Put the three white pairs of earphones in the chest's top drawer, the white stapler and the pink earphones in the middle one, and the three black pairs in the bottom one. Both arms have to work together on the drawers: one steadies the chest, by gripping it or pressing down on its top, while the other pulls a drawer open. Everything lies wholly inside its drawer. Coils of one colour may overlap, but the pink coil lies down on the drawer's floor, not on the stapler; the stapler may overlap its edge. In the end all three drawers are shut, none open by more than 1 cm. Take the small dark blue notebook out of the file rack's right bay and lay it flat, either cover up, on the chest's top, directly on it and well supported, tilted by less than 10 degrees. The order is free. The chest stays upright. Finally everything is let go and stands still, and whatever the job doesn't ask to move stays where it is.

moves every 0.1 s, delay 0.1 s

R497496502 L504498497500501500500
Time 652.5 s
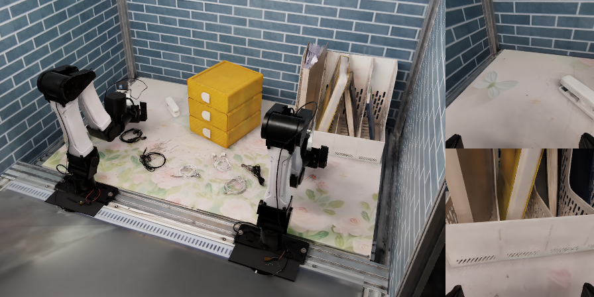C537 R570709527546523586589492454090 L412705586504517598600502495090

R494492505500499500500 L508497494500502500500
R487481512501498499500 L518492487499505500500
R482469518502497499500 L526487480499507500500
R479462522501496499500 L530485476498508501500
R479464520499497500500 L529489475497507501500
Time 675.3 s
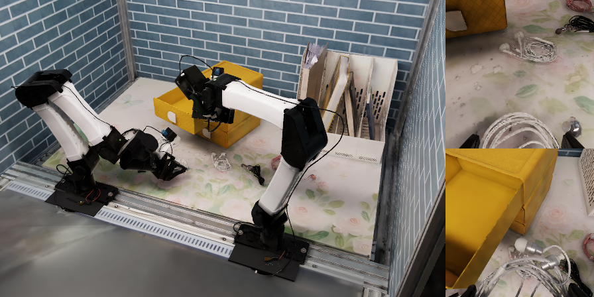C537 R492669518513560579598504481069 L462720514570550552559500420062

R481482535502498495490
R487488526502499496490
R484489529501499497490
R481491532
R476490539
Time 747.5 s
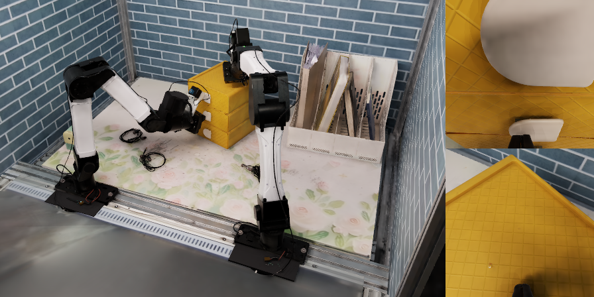C537 R507676581488566574599500516000 L480707565555537574579503439000

R501520490492499499500 L495499481500503496514
R501519490492499499500 L491511476500503496538
R502520490492500499500 L490520475500503496528
R502520490492500498500 L496528484501501496538
R502519490492500498500 L502532493500500496524
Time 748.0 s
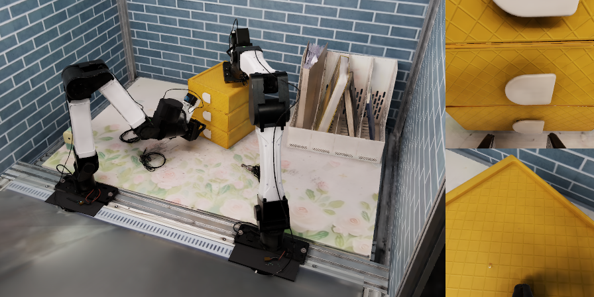C537 R507676581488566574599500516000 L476712559558537573578503437045

R502519490492500499500 L505526498500500496513
R501519490492499499500 L508516502500500495500
R501520490492499499500 L511508505501500493500
R502520490492499499500 L512506505501501494500
R502520490492500498500 L513503508500501495500
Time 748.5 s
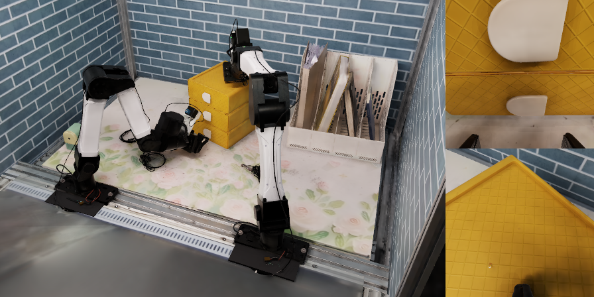C537 R507676581488566574599500516000 L477724559557538573578504437063

R502520490491500498500 L514496509500501495500
R502519490491500498500 L516494509500501495500
R501519490492499499500 L513498505500502497500
R501518491492499499500 L511502504
R501518491492499499500 L510503504
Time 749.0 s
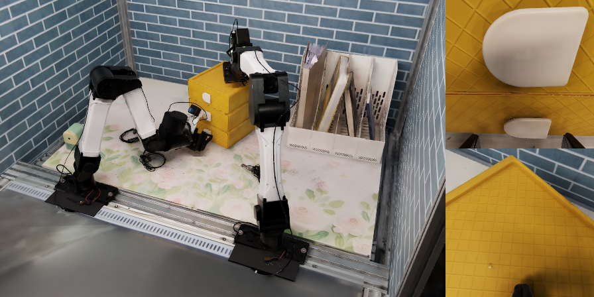C537 R507676581488566574599500516000 L480723563558535574579502438063

R502519491492500499500 L511502504
R502518491492500499500 L510502503
R502519491492500499500 L508503501
R502519491492500498500 L506504500
R502518491492500499500 L505505498
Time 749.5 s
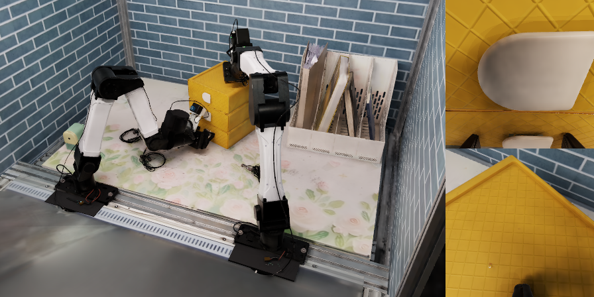C537 R507676581488566574599500516000 L482723565558533574579501438063

R502518492492500499500 L504506498498502501500
R501518492492499499500 L504506498498502501500
R502518492492500499500 L504506498498502501500
R502518492492500499500 L504506498
R502518492492500499500 L502505498
R502518492492500499500 L501503499
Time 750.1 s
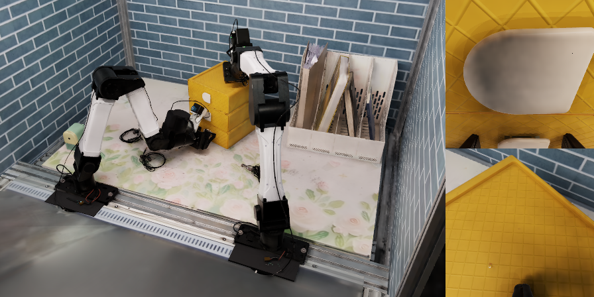C537 R507676581488566574599500516000 L483724565559534573578501437063

R502518492492500499500
R502518492492500499500
R502518492492500499500
R502518492492500499500
R502518492492500499500 L500499500500500500465
R502518492492500499500 L499500500500500500465
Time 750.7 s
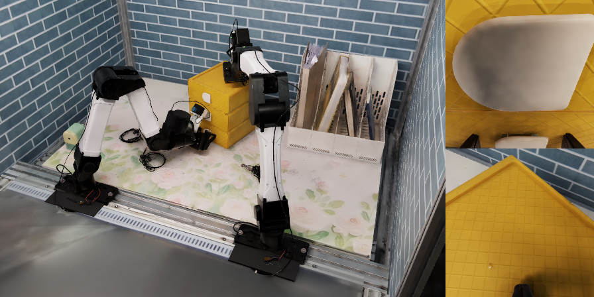C537 R507676581488566574599500516000 L483724565559535573577501437055

R502518492492500499500 L499500500500500500481
R502518492492500499500 L500499500500500500493
R502518492492500499500 L500499500500500500493
R502518492492500499500 L500499500500500500493
R502518492492500499500 L498499498
R502518492492500499500 L496499497
R502518492492500499500 L492499492
R502518492492500499500 L487500487
R502518492492500499500 L480500480
R502518492492500499500 L475499475
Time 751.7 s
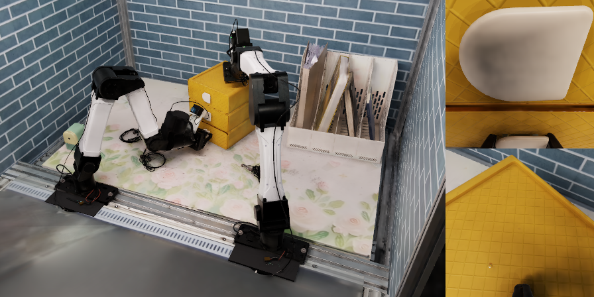C537 R507676581488566574599500517000 L482724564559535572577501436036

R502518492492500498500 L471500471
R502518492493500498500 L468499469499499501490
R502518492493500499500 L467499467498499502490
R502518492492500499500 L467500466496498503504
R501518492492500499500 L468500465495498504500
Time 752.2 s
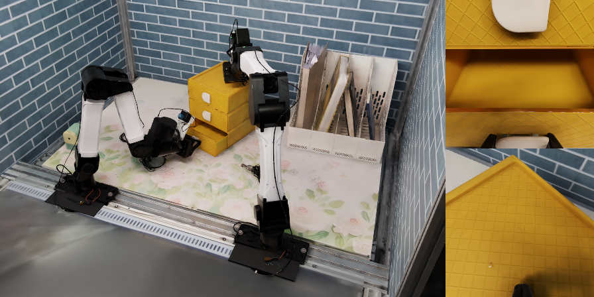C537 R507676581487566574599500517000 L472724552560537571577501436036

R502518492492500499500 L469500465494498505490
R502518492492500499500 L472500467494499505490
R502518492492500499500 L475500469494499505490
R502518492492500498500 L480500474495499505490
R502518492493500498500 L482500477496499504504
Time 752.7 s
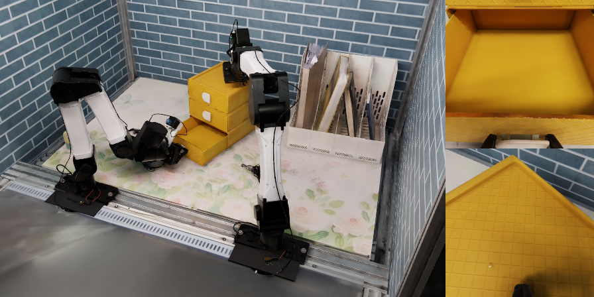C537 R507676581487566574599500517000 L461724540556546569578500437036

R502518492493500499500 L487500483497500503500
R501518492493500499500 L489501487498500503490
R501518492493500499500 L493500492
R502518492493500499500 L495499495
R501518492493500499500 L496499496501500501521
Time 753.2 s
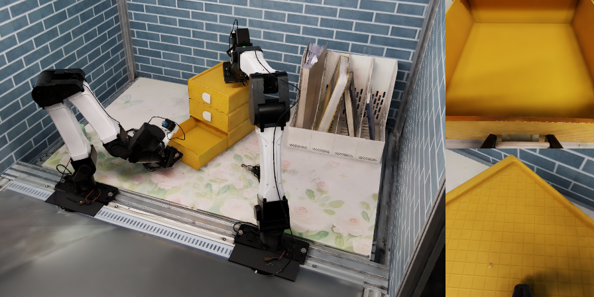C537 R507676581488566574599500517000 L458724535554551567578500437036

R501518492493500499500 L497499497501500500521
R501515492493500499500 L497499497501500500515
R501511493493500499500 L497498499
R501503492493500499500 L494497497
R501494493493500499500 L492496496
